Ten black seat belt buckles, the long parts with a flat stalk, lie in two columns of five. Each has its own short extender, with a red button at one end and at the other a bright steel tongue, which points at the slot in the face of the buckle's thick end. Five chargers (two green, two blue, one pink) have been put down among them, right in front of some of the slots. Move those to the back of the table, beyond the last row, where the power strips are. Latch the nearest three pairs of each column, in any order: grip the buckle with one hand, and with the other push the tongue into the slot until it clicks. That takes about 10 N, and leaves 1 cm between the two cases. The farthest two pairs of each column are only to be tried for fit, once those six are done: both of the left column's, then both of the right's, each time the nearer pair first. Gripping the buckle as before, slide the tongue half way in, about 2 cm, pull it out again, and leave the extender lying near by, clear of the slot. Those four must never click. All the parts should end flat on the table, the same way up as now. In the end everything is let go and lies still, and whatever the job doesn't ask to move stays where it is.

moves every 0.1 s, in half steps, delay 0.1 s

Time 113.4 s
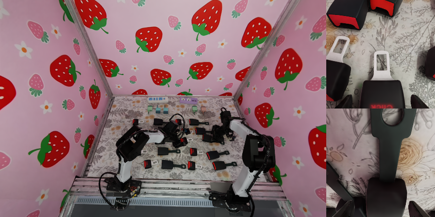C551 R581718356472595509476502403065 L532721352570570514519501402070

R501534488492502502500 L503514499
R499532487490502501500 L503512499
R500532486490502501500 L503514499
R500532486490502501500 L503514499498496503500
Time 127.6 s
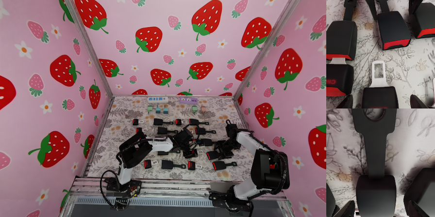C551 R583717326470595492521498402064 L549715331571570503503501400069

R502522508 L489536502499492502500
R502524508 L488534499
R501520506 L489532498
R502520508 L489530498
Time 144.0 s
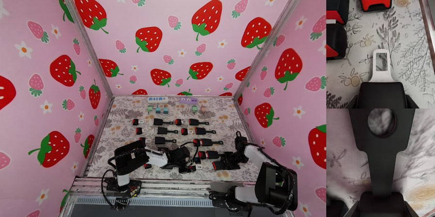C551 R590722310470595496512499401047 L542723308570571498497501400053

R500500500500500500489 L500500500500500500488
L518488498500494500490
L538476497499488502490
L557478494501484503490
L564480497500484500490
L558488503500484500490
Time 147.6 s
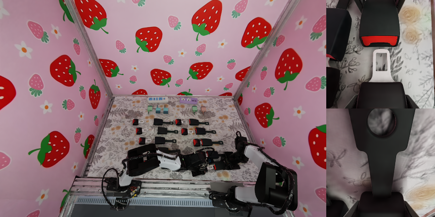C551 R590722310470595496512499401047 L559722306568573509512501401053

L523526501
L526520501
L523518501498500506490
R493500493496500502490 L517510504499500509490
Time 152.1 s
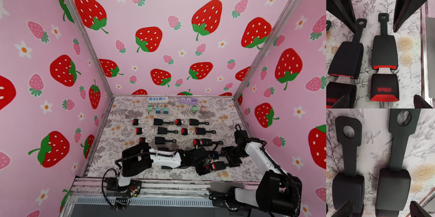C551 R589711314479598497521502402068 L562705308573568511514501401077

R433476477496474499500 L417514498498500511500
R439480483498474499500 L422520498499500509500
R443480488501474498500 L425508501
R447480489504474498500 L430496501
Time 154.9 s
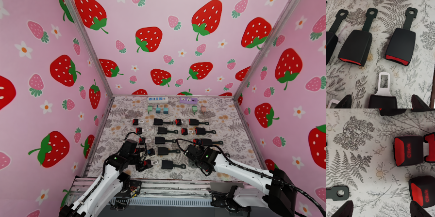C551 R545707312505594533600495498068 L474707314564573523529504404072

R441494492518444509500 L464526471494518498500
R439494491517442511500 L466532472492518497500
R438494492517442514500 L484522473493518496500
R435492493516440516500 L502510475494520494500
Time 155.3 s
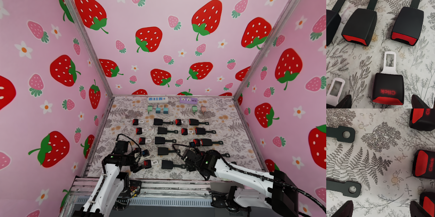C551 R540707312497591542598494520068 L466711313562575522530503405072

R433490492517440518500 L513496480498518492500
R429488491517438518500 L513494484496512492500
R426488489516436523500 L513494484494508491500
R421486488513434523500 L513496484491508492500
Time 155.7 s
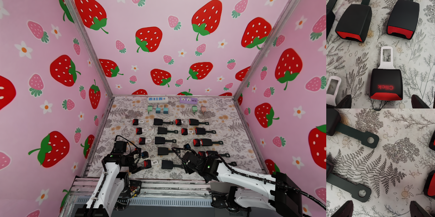C551 R534707313484586549590493543068 L466712312563575520525505403072

R421484486513432528500 L509496489493506493500
R416482485512432529500 L506496494495502497500
R417482483511432531500 L503494499
R414478481511430534500 L501494503
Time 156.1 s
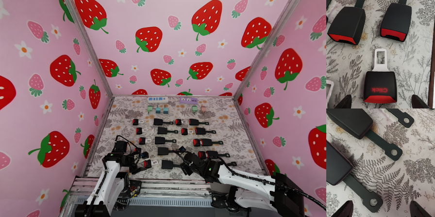C551 R527708313467581548576493565068 L467712311565574516522501402072

R412480480510430536500 L501494503
R413484478508428534500 L501496503
R416492475508428534500 L501496503
R422494472506430535500 L499496504
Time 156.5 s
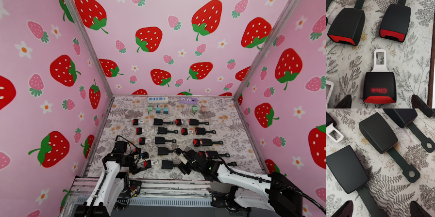C551 R519708314448575542558495581068 L467712310566574516522502402072

R433488470505440532500 L499498504
R441482470503444531500 L499498504
R446480469503446531500
R453486469502448530500
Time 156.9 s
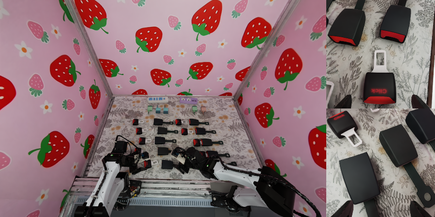C551 R513710314435569531540497591068 L468712310566574516522501403072

R460490466499454526500
R461488464498452528500
R460486466499450531500
R462488467499448531500
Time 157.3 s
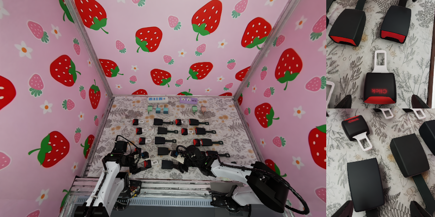C551 R510712314427565522527498596068 L468712311566574516523501403072

R467482466498456528500
R470472466501464524500
R473466468500472522500
R477468470498476521500
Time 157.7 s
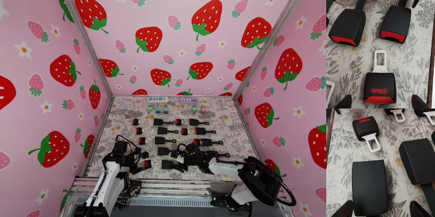C551 R508714313422561513516499599068 L468712311566574516523501403072

R480472472498478518500
R482474473496480517500
R485478476496482514500
R488482478495486511500
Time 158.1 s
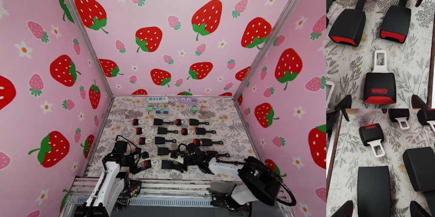C551 R507712312420558510512499599068 L468712311566574516523501403072

R492488483497490508500
R495490489497494505500
R497494493
R499498494
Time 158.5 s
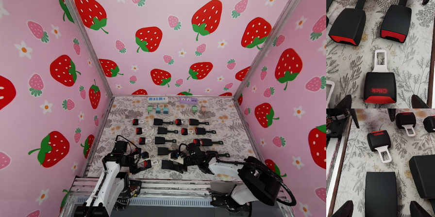C551 R506711310417555506507501600068 L467712311565574516523501403072

hold
hold
hold
R502514501 L515508503
R502530504 L529518507499502497500
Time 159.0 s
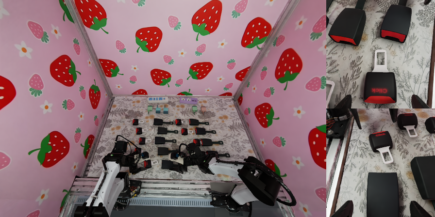C551 R506711310417555505506501600068 L468712310565574516522501403072

R502540504 L523530508
R504550501 L509542511498494499500
R504544501 L501546510497492501500
R502532501 L499540509500494500500
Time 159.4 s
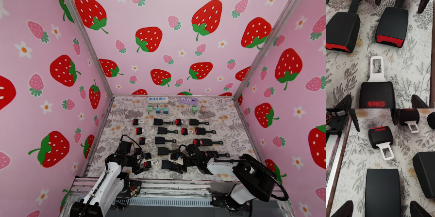C551 R506715310417555505506501600068 L471715311566574514520501402072

R501524503 L499532504
R502524501 L501528503
R504526501 L499528502
R506530499 L498530499
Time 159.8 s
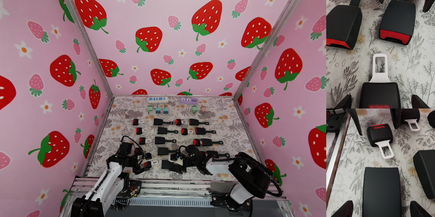C551 R505717310416554505506500600068 L471718312566573515521502402072

R506532499 L498532499
R506528499 L498528499
R506524499 L498520499
R506520499 L498516499
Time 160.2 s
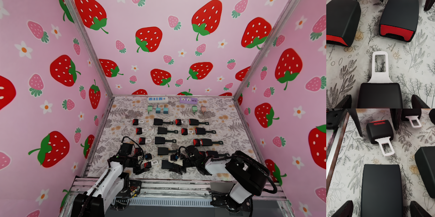C551 R505719310416554505506500600068 L471721312566573515521501402072

R506518499 L499514497
R507520497 L498514496
R507520497 L497514493
R507518497 L499512494
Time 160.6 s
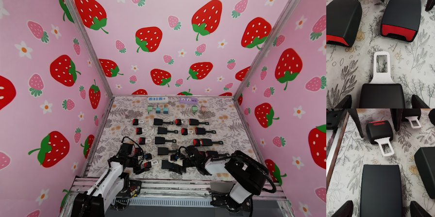C551 R505719310416554505506500600068 L471721312566573516521502402072

R506510499 L499506497
R502504501
hold
hold
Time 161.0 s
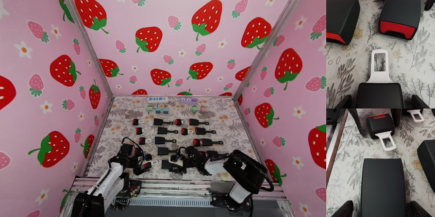C551 R506721310417555505507501600068 L471722312566573516521502402072

hold
R502500501500500500468 L498502499499500502469
R502500501500500500468 L498502499499500502469
R500500500500500500483 L498500499500500500483
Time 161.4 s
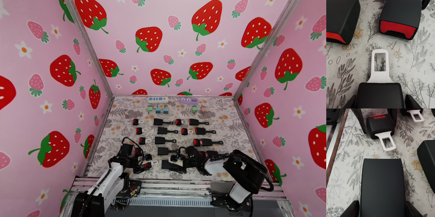C551 R506721310417555505507501600047 L471723312566573516521502402052

R501502498500498500490 L498500499500500500489
R500500500500498500490 L499500497500500500488
R500500500500500500490 L501500498500500500489
L502492497499510502490
L504482498499520502490
L504482498499520502490
L512482501502522501490
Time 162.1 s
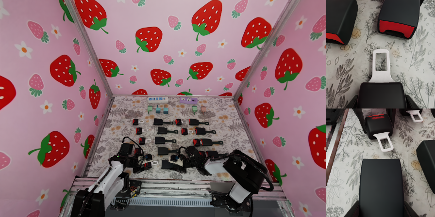C551 R506721310417555505507501600047 L471722311566574512518500402053

L518484502506524499490
L523482506507524497490
L521484509507520497490
L521486512509522497490
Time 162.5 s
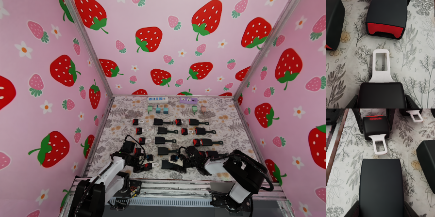C551 R506721310417555505507501600047 L473722310565576504509498400053

L521490512509526497490
L520492513509526497490
L516492513509518497490
L511492509508512498490
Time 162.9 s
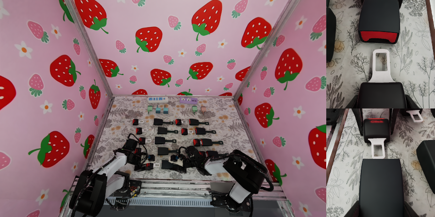C551 R506721310417555505507501600047 L475722310566575498499498400053

L507494504506506499490
L504494505506506499490
L504494505506504499490
L504494505
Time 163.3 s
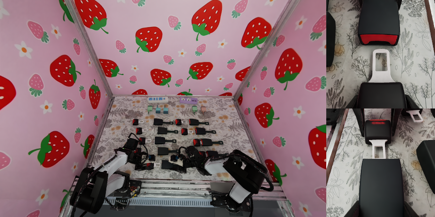C551 R506721310417555505507501600047 L475722311566575497496499400053

L504494505
L502494504
L502494504
L502494504
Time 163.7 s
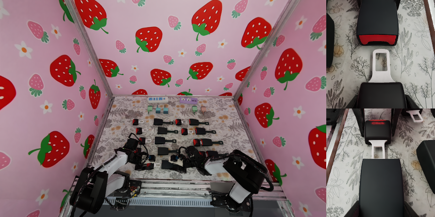C551 R506721310417555505507501600047 L476722311566575497495500400053

L504494505
L502494504
L502496504
hold
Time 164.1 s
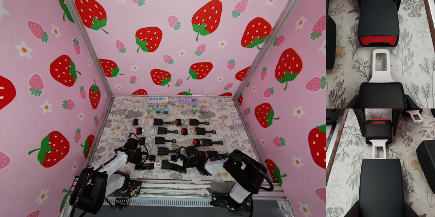C551 R506721310417555505507501600047 L476722311566575497494502400053

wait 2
L501502503498502499490
L501502506
L502508501497504501490
L502510497
L506510494
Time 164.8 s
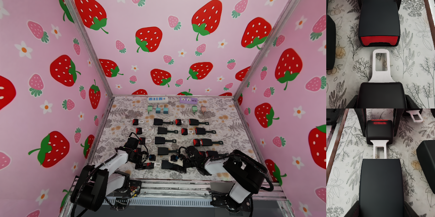C551 R506721310417555505507501600047 L476722311565576496493500400053

L508508496499500502490
L511508495
L511510495
L512510496
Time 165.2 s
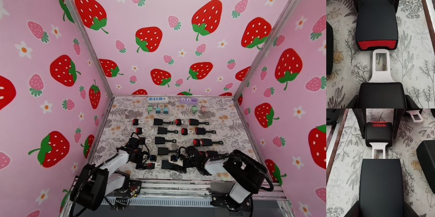C551 R506721310417555505507501600047 L478722311565576495491501400053

L512510496496496502490
L517508497497496498490
L521506497497496493490
L523506498498498492490
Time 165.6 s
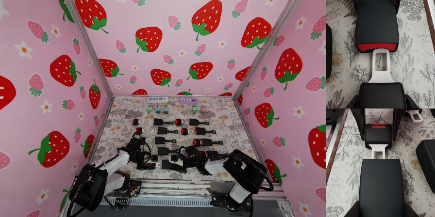C551 R506721310416555505507501600047 L479723311564577495492500400053

L524504499499498490490
L522504496497498491490
L520504492494498494490
L516504491494498494490
